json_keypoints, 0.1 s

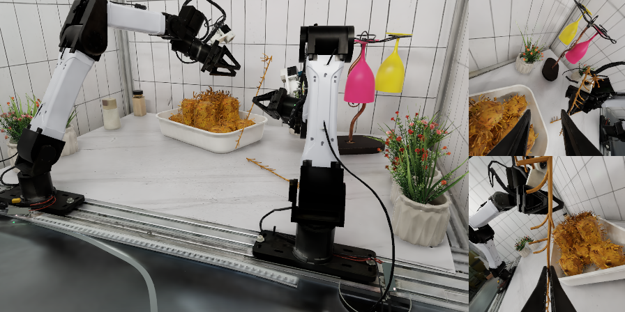R 425 -79 166, 23 97 7, 80 -15 -59, 3. L 507 20 237, 32 -82 -47, -68 -55 49, 41. Camera -503 -342 385, 87 31 -37, 34 -94 -1
{"right": {"points": [397.1, -195.8, 157.7, 415.9, -77.6, 172.5, 434.4, -81.1, 158.8]}, "left": {"points": [468.0, 118.3, 293.4, 485.9, 3.0, 251.9, 527.4, 36.6, 221.7]}}

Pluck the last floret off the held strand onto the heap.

{"right": {"points": [398.0, -198.6, 158.2, 419.0, -80.9, 172.0, 434.9, -84.0, 160.2]}, "left": {"points": [454.1, 89.3, 324.4, 468.8, -28.3, 288.3, 512.6, 2.9, 257.6]}}
